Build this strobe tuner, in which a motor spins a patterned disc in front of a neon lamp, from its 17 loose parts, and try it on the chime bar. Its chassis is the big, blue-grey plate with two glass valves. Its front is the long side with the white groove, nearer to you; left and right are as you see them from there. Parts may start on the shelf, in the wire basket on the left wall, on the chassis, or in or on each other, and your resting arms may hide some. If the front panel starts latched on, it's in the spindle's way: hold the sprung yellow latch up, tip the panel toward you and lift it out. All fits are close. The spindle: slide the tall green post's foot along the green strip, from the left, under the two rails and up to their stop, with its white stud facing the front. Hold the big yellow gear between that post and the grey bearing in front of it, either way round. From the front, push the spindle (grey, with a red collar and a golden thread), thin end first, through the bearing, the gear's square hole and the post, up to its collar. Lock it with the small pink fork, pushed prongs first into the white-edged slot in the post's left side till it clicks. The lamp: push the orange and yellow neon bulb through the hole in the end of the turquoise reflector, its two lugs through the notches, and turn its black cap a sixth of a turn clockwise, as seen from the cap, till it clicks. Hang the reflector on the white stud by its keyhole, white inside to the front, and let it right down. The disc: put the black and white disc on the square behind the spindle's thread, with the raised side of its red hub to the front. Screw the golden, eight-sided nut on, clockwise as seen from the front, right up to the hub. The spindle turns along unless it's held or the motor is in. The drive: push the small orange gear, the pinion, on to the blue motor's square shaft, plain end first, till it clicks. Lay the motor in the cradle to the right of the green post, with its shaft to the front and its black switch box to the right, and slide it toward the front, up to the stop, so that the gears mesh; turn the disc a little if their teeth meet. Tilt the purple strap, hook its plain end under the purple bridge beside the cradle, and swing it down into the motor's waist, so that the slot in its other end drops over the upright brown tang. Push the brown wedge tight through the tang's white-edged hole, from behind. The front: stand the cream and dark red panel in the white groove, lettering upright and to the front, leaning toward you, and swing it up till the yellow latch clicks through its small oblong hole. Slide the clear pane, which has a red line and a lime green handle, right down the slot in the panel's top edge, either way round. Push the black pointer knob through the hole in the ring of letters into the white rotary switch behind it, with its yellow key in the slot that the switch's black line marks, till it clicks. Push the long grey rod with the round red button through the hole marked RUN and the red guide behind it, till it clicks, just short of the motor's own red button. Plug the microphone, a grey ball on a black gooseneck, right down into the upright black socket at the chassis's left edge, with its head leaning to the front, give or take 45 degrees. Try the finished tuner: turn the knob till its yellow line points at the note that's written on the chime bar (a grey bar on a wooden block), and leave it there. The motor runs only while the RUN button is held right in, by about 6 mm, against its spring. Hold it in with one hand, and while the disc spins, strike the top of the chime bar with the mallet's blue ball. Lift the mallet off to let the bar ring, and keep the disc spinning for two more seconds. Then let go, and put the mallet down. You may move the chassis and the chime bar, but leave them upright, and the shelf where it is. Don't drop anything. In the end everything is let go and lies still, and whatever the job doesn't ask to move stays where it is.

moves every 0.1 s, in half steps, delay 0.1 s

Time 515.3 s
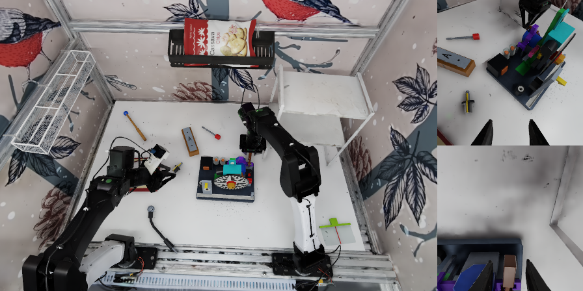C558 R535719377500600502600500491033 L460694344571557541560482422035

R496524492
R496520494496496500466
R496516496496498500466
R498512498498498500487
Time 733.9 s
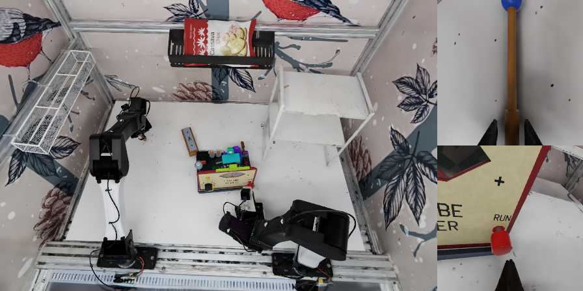C558 R535721335522528593595472486000 L405734418468585541579501561026

L502496504
L502496502500500500475
L502496502500500500475
L500496500500500500488
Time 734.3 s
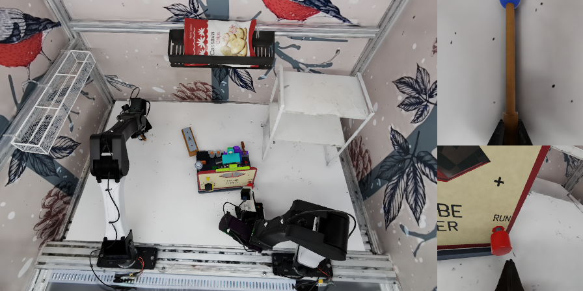C558 R535721335522528593595472486000 L405734419468585541579500561013

L500498500500500500488
L500498498500500500488
L500476498
L500454498
L500454498
L500462498
L500472494
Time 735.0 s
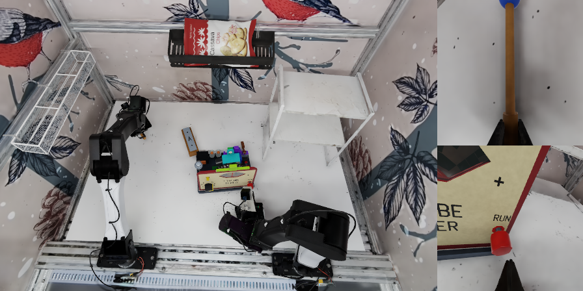C558 R535721335522528593595472486000 L405731420468585541579500561013

L500474494
L500474496
L500472498
L500472500
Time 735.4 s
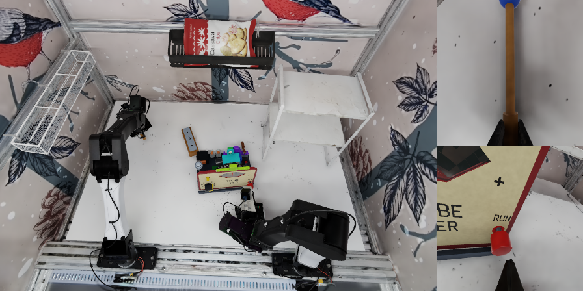C558 R535721335522528593595472486000 L405732419468586540579501561013

L500472502
L500478502
L500486502
hold
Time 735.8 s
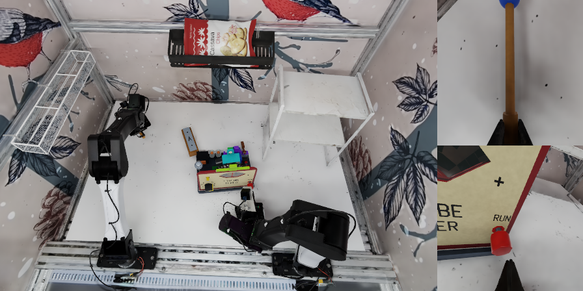C558 R535721335522528593595472486000 L405728419468585542579500561013

L500504500
L500506500
L500506500
L500506500
L500506500
L500506500
L500504500
L500504500
L500504500
L527478476498514500490
L551452453496528500490
L567438438496538500490
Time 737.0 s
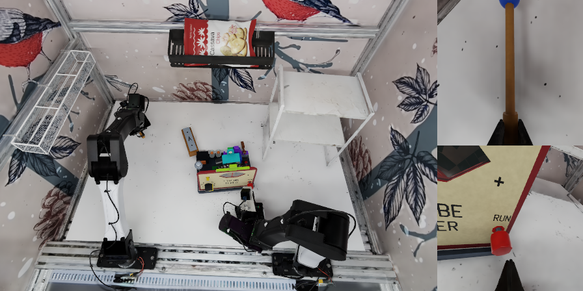C558 R535721335522528593595472486000 L406727415469586540581502558013

L575426444500542498490
L573436450500542498490
L569460444496540498490
L569476438492540500490
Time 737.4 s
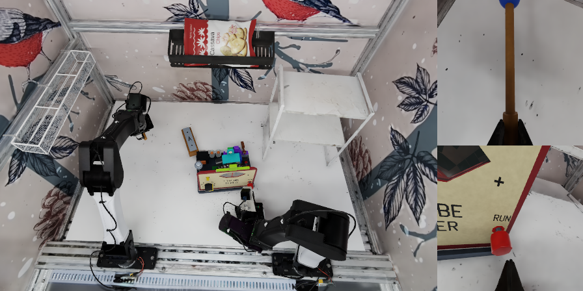C558 R535721335522528593595472486000 L415715409478585547590500543013

L565482438490538501490
L567478438492540500490
L569478436494542498490
L563482436494540498490
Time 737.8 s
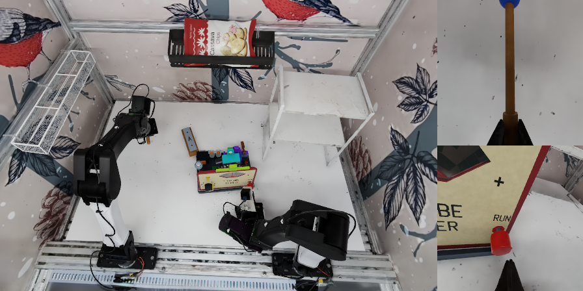C558 R535721335522528593595472486000 L425710400486587548597502525014

L565486436492540498490
L567492436492542498490
L563498438492538498490
L566502432492540498490
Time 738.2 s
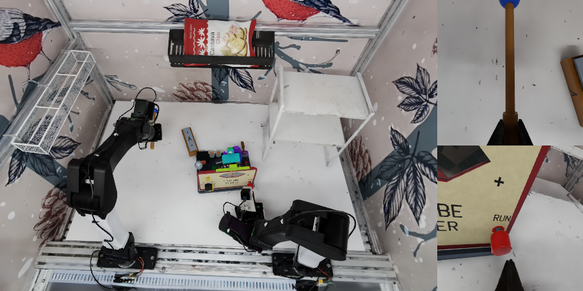C558 R535721335522528593595472486000 L435706390497588548600501503014

L568504432492540498490
L563506436492538500490
L561508439492536500490
L553512443492534498490
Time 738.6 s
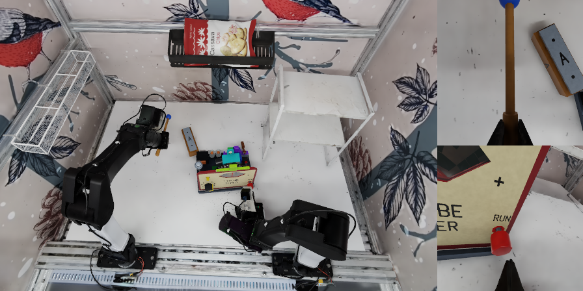C558 R535721335522528593595472486000 L445704382506588546599502485014

L547516445492530498490
L541516452494526498490
L530514464494520498490
L525518473496516498490
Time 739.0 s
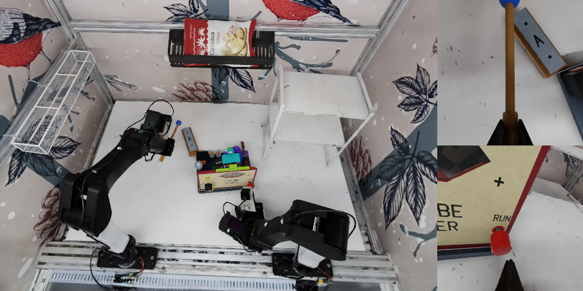C558 R535721335522528593595472486000 L451705376511589544596502472014

L521520477496514498490
L521524477496512498490
L521520481498512498490
L523516485500510496490
